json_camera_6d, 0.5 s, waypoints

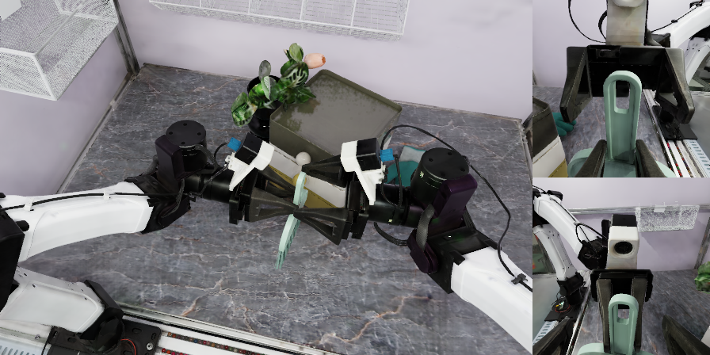R 61 20 580, -98 -15 13, 20 -76 61, 79. L 39 36 613, 97 21 -9, -22 75 -62, 23. Camera 765, 1 -58 -81
{"right": {"position": [0.061, 0.020, 0.580], "rotation": [-0.012, -0.628, -0.778, 0.199, -0.764, 0.613], "gripper": 0.079}, "left": {"position": [0.039, 0.036, 0.613], "rotation": [0.065, -0.623, -0.780, -0.221, 0.753, -0.620], "gripper": 0.023}}

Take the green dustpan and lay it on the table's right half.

{"right": {"position": [0.053, 0.008, 0.574], "rotation": [0.005, -0.603, -0.798, 0.223, -0.777, 0.589], "gripper": 0.077}, "left": {"position": [0.038, 0.028, 0.602], "rotation": [0.023, -0.593, -0.805, -0.212, 0.784, -0.583], "gripper": 0.000}}
